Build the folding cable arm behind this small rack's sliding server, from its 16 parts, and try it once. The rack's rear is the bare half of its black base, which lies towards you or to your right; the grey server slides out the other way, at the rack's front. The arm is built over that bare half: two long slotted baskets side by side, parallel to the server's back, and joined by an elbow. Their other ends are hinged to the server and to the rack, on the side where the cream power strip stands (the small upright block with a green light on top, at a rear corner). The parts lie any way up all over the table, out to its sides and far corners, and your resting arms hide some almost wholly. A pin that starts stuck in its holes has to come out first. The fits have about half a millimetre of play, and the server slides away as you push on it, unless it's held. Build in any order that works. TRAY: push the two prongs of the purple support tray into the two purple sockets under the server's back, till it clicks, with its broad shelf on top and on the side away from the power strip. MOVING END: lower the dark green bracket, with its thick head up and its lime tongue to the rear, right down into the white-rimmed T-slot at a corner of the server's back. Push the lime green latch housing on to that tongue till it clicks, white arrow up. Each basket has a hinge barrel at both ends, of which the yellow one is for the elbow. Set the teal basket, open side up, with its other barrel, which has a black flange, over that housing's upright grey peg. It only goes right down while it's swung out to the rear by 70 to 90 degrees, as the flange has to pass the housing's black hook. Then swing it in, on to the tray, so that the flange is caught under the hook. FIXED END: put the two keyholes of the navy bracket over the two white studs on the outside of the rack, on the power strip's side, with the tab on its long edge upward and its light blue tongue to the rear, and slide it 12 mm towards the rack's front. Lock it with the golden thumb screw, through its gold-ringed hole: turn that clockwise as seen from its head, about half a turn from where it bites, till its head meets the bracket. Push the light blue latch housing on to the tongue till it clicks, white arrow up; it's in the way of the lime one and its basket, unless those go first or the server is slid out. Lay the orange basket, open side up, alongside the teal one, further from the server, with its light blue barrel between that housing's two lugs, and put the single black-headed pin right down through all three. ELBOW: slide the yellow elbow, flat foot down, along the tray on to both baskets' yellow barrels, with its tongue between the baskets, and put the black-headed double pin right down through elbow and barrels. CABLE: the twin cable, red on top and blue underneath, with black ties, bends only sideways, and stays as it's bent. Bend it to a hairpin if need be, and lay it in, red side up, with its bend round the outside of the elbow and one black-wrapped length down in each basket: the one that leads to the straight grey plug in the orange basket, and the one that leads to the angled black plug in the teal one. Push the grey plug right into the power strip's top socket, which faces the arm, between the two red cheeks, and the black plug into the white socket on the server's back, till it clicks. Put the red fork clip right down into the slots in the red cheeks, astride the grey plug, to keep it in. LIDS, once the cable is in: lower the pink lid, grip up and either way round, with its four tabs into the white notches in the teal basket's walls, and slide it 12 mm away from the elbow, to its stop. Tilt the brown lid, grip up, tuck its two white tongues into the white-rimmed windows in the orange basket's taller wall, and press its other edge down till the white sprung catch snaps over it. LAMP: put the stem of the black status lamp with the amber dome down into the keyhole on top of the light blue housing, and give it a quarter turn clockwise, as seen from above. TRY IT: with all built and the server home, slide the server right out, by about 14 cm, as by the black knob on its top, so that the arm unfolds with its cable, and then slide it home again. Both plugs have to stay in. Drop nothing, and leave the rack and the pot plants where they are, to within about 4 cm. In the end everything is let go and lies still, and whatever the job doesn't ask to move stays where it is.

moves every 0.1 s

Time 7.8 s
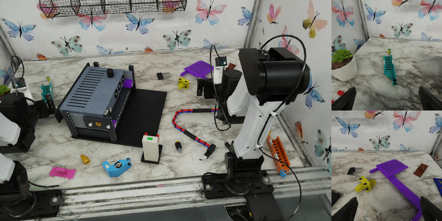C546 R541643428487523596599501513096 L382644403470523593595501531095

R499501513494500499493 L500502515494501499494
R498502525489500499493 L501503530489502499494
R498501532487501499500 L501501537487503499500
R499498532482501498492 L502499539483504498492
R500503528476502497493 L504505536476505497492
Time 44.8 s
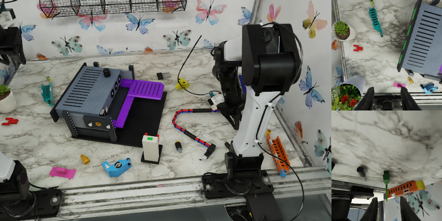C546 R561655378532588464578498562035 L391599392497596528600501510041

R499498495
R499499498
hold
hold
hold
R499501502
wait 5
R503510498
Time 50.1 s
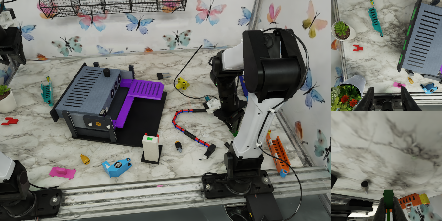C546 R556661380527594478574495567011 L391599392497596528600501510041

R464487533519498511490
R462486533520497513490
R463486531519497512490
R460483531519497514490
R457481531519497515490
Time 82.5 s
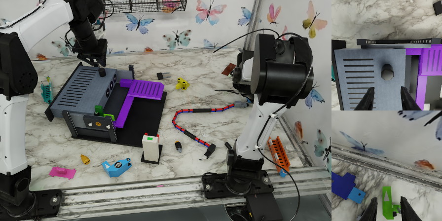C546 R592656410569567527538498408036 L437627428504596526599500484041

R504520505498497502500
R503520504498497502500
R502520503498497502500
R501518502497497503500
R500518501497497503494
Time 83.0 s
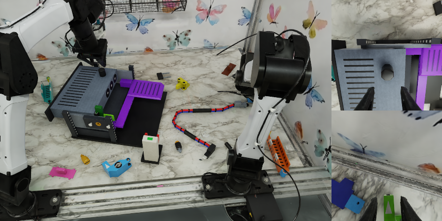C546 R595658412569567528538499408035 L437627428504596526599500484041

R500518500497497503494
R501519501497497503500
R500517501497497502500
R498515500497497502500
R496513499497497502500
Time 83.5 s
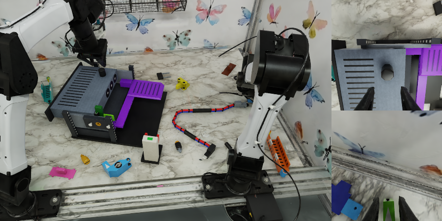C546 R596660413569567528538499408031 L437627428504596526599500484041

R496512499497497503500
R495513498497497503500
R495513498497497503500
R496511497497498502500
R497509497498498502500
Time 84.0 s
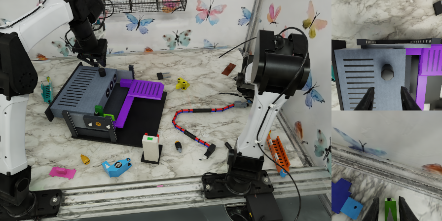C546 R596662413567569528540498409031 L437627428504596526599500484041

R498506497
R499503498
hold
hold
hold
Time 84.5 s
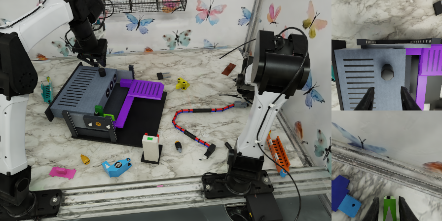C546 R595663413566570528542498409031 L437627428504596526599500484041

R500500499500501499469
R500500499500501499469
R500500499500501500485
R501500499499501500485
R501500499499501499485
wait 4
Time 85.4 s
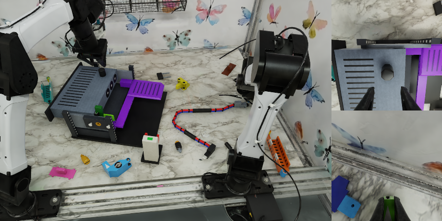C546 R595663413566569528541498409016 L437627428504596526599500484041

L501509503
L502516505
L502518506
L502516508
L503513509
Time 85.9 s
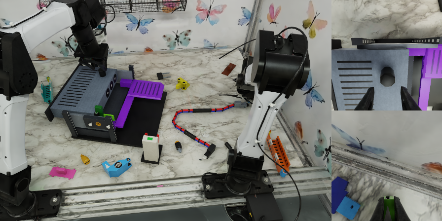C546 R596663412567569527540497409016 L437632428504597525599500484041

L502512509
L502511508
L502512507
L501513507
L501514506
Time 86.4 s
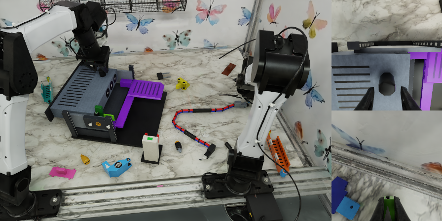C546 R596663412567569527540497409016 L437634430504596526599500484041

L501513506
L500512505
L500509505
L500508504
L500507504
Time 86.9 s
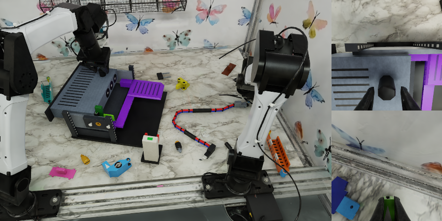C546 R596663412567569527540497409016 L438635430504596527599500484041

L500507504
L500507503
L500507503
L500507503
L500507502
L500507501
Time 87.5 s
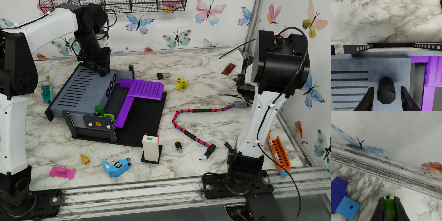C546 R596663412567569527540497409016 L438637431504596527599500484041

L500504501
hold
hold
hold
L500499500500500501460
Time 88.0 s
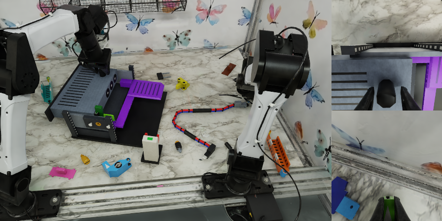C546 R596663412567569527540497409016 L438637431504596526599500484032

L500499500500500501460
L500499501500500501478
L499499501500500500477
L499499501500500500477
hold
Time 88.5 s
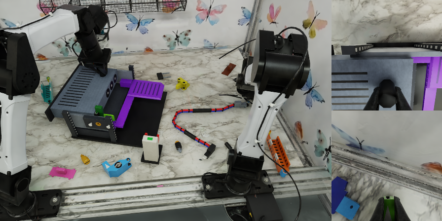C546 R596663412567569527540497409016 L438637431504597526599500484024

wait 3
L510499499
L520500497
L526500496
L529500496
L526500496
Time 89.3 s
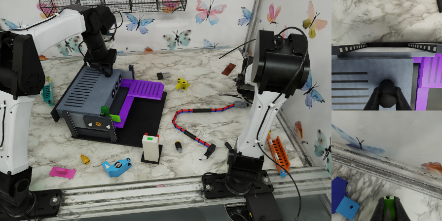C546 R596663412567569527540497409016 L444637430503597525599501484024

L520500497
L517500498
L515500498
L514500498
L512500499
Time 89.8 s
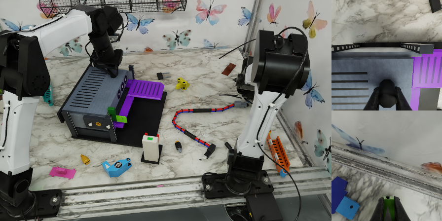C546 R596663412567569527540497409016 L448637429504597525599501484024

L512500499
L513500498
L512500499
L509500499
L506500500
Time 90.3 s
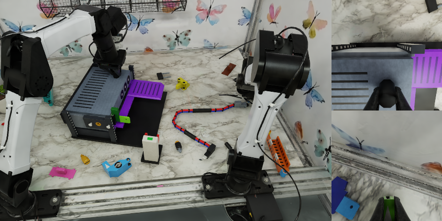C546 R596663412567569527540497409016 L451637429503597525599501484024

L505500500
L505500500
L505500500
L505500500
L505500500
L505500500
L504500500
L504500500
L504500500
L504500500
L504500500
L504500500
L504500500
L504500500
L504500500
R497486500500498501490 L504500500
R494471501500497501490 L504500500
R481468503499490502490 L504500500
R470467510501484501490 L504500500
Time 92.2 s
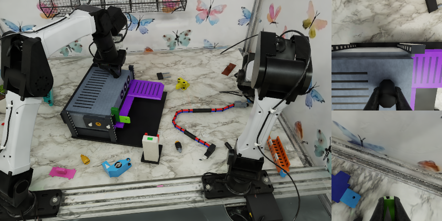C546 R592659411564572528545495411016 L451637429503597525599501484024

R472477511501485501490 L504500500
R468484508500483501490 L504500500
R466486504499481501490 L504500500
R472486504500484501490 L504500500
R469486502500482501490 L504500500
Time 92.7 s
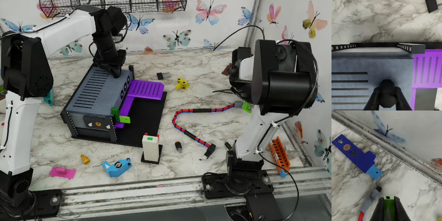C546 R579654412553575540564495423016 L451637429503597525599501484024

R466487501500480501490 L504500500
R471490501500483500490 L504500500
R469488499501482501490 L504500500
R467488498500480501490 L504500500
R458488493500476501490 L504500500
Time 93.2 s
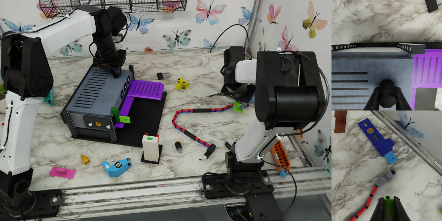C546 R566651410540578548581495441017 L451637429503597525599501484024

R455487492500474501490 L504500500
R457489489500473501490 L504500500
R460491486500473501490 L504500500
R461492484500473501490 L504500500
R460492484501473501490 L504500500
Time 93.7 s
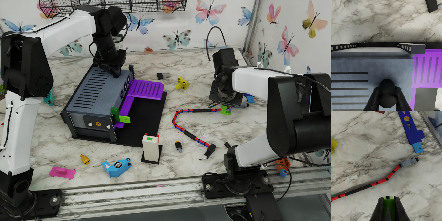C546 R550648404519580556596496472017 L451637429503597525599501484024

R460493485501473501490 L504500500
R460494486501473502490 L504500500
R460494488502473502490 L504500500
R459494490502472502490 L504500500
R457493492503472502490 L504500500
